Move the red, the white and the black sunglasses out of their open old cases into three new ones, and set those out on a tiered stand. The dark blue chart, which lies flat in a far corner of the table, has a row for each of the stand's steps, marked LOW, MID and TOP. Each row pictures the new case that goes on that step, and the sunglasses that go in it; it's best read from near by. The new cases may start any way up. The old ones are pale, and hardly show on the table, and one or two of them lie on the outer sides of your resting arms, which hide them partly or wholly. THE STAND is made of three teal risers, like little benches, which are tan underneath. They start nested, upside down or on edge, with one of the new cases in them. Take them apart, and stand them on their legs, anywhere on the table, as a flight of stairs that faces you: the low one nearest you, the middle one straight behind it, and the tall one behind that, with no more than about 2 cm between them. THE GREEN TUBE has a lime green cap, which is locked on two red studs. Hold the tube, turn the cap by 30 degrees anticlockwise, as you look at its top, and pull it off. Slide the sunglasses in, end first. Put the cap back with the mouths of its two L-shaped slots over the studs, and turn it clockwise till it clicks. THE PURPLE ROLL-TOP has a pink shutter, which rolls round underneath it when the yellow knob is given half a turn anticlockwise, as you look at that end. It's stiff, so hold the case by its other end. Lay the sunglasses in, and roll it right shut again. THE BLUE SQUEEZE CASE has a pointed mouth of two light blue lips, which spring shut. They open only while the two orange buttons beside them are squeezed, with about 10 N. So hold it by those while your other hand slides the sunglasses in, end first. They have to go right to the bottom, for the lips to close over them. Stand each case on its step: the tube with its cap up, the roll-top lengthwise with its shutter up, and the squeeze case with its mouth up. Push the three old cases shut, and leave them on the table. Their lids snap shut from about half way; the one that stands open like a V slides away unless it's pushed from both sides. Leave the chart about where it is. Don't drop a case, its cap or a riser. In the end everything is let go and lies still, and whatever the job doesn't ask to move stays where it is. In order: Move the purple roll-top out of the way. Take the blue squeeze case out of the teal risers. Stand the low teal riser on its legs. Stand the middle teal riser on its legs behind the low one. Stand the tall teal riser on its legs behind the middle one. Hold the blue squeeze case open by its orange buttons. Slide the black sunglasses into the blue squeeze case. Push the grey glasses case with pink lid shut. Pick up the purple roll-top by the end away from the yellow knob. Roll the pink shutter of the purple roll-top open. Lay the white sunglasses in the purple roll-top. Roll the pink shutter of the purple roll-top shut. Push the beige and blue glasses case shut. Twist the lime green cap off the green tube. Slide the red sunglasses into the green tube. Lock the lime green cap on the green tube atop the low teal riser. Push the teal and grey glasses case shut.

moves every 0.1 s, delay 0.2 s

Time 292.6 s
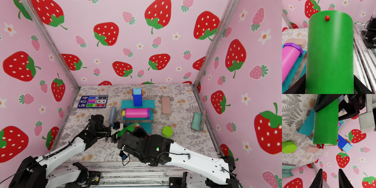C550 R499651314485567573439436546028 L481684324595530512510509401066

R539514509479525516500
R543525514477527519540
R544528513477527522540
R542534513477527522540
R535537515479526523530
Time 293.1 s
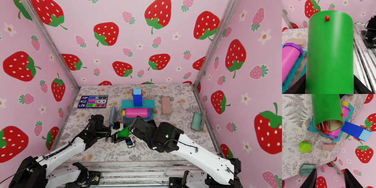C550 R514656321494581559469442576067 L481684324595530512510509401066

R531543519479525524519
R529547521480525525505
R529550525482526526500
R528553528483526526500
R528562530484525525500
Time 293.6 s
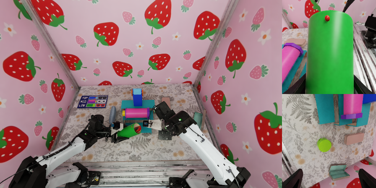C550 R536675332493594535521468592096 L481684324595530512510509401066

R527570532485525523500
R520572527487520519500
R514569523491516515500
R505557513494510511500
R501548503495506507500
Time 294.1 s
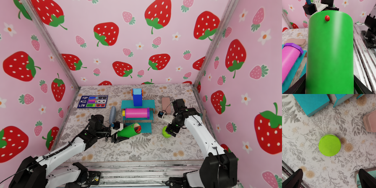C550 R549702342484597516554495584096 L481684324595530512510509401066

R497528501498503505500
R496514500499502504500
R497506500500502504500
R498505497499502503500
R498506495498502503500
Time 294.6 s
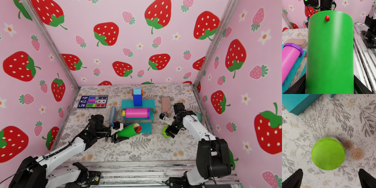C550 R549710343481597515556498583096 L481684324595530512510509401066

R498506494498502503500
R499505494498501502500
R499503496
hold
hold
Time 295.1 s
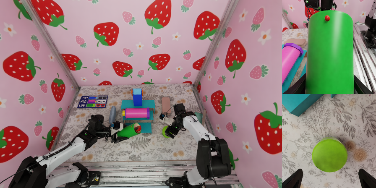C550 R549712342479597514557500582096 L481684324595530512510509401066

hold
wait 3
R498507503501500500500
R497514506502500500500
R496517506
R496517506
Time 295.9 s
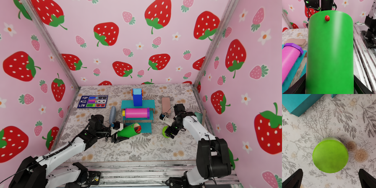C550 R549713342479597515558500582096 L481684324595530512510509401066

R496514507
R495512506
R495513505
R494514504
R494513504
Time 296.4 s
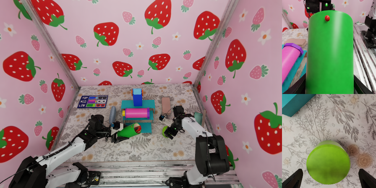C550 R548719344479596516559500581096 L481684324595530512510509401066

R494512504
R495510503
R495510502499499500500
R495511501
R495511500
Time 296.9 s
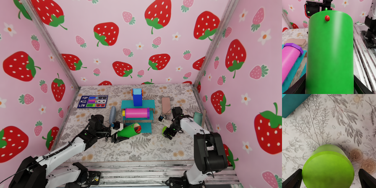C550 R547723344479596516559500581096 L481684324595530512510509401066

R495508499
R495505499
R496503500
R496503500
R496503500
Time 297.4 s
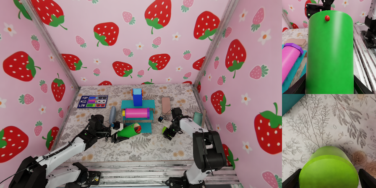C550 R547724344479596515559500581096 L481684324595530512510509401066

R497502500
R498502500
hold
hold
hold
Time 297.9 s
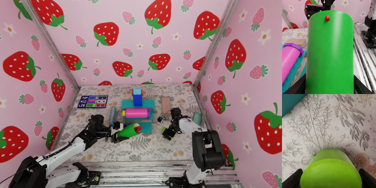C550 R546725344478597514558501581096 L481684324595530512510509401066

hold
R500499501500500499460
R500499501500500499460
R500499501500500499460
R501499501500500499460
R501499501500500499460
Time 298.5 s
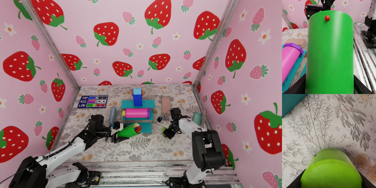C550 R546725344478597514558501581075 L481684324595530512510509401066

R501499501500500499460
hold
hold
hold
hold
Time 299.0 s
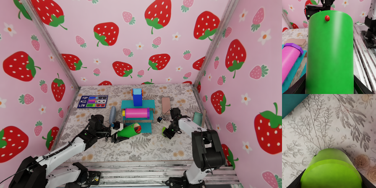C550 R546725344479597514558501582075 L481684324595530512510509401066

hold
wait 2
R501490496498500500490
R501480492496500500490
R499466495498501501490
R498456498501501503490
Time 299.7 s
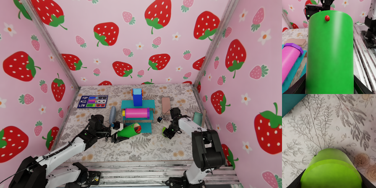C550 R546724344480597512558502582075 L481684324595530512510509401066

R489448496505504510490
R481446493507506516490
R468440484507508527490
R459434480508509535490
R452428476507507541490
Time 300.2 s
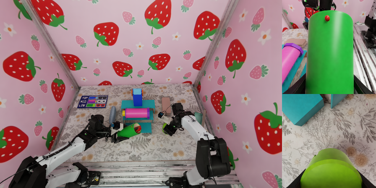C550 R543707343471594519562503578075 L481684324595530512510509401066

R449427472506504545490
R447429472503500545490
R447430473502496545490
R448432476502492542490
R450433477502490540490
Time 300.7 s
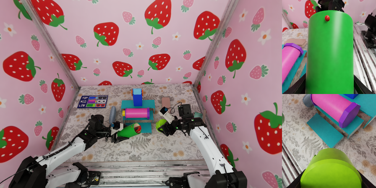C550 R526678334431566530560529575075 L481684324595530512510509401066

R454441480502488535490
R458447482502487531490
R465460486503489524490
R471471489503490518490
R476483492505493513490
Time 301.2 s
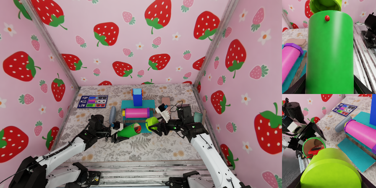C550 R512662328411541522541547578075 L481684324595530512510509401066

R479491496506495509490
R481501496505496506490
R482505496504497505490
R488502499505498504490
R494499502505500503490
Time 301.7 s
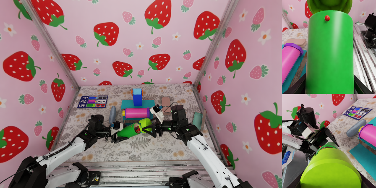C550 R503663324407534514531553579075 L481684324595530512510509401066

R498494504506500503490
R498494503506500503490
R499495502506500502490
R499495502506500502490
R499496501505500502490
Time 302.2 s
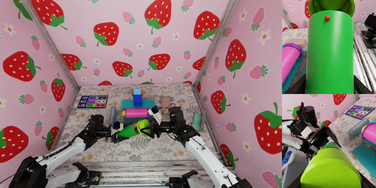C550 R503664325407533515531552579075 L481684324595530512510509401066

R499495500504499502490
R499495499503499501490
R500495499
R500496498
R500497499
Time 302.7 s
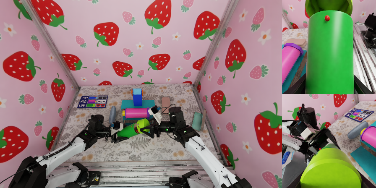C550 R502663325406531516531550581075 L481684324595530512510509401066

R500498499
hold
hold
hold
hold
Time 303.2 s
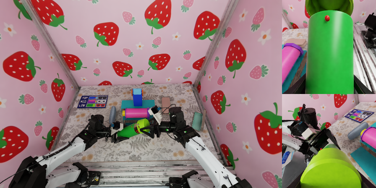C550 R502663325406531516531549581075 L481684324595530512510509401066

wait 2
R497502500500500501490
R493505502501501502490
R491509501
R491514502
R492517503498503499490
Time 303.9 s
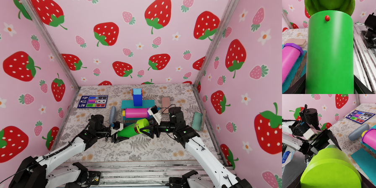C550 R501663324406529515528548583075 L481684324595530512510509401066

R492517505497503499490
R493515505497503498490
R494513506497504498490
R493511505497503498490
R492510504497503498490 L500498499
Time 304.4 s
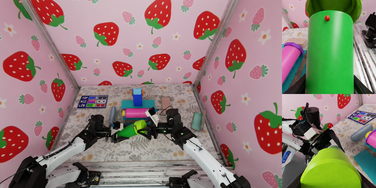C550 R498664324405529515528548583075 L481685325594531513511508401066

R491509504497502498490 L501498499
R491508504497502498490 L501497499
R494514502495502492490 L501496500
R496519500494502486490 L501496499
R498521499493501487490 L501497499
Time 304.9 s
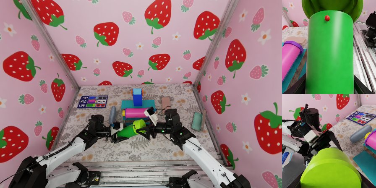C550 R496663325406530516530547583075 L480685324594531513511508401066

R500521499494502485490 L501497500
R500520500494502485490 L501497500
R498519501495502485490 L501497500
R497519503495503487490 L501498500
R496522503495503489490
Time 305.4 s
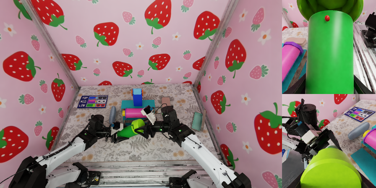C550 R495663325410541516535544583075 L480685324594531512510508401066

R495523502494504492490
R494525501493504493490
R492528500492503494490 L501498499
R493527500492502495490 L502498499
R493526499492502495490 L503497499
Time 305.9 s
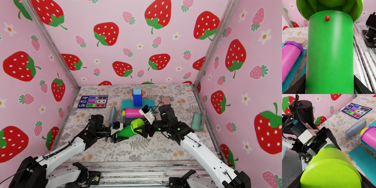C550 R494663325413545519539542582075 L480685325594531513511508401066

R493525499493501496490 L503496499
R493524499493501496490 L503496498502502498490
R493524498494500496490 L504495498502502498490
R493524498494500496490 L504495498502502498490
R494524498494500496490 L504495498502502498490
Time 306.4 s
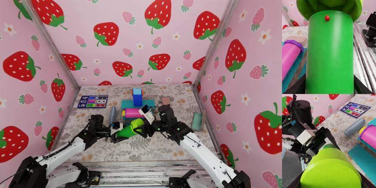C550 R494664325413546519541543581075 L480685325594532513511507401066

R494524498494500496490 L504495498502502498490
R494524498494500496490 L504495498502502498490
R499520496493499496490 L504495498502502498490
R504517493493497496490 L504495498502502498490
R508511494494497497490 L504495498502502498490
R512505496495497498490 L503495499502502498490
R513504496495497500490 L502497500
R514503497496498502490
R512500498499498509490 L499504500
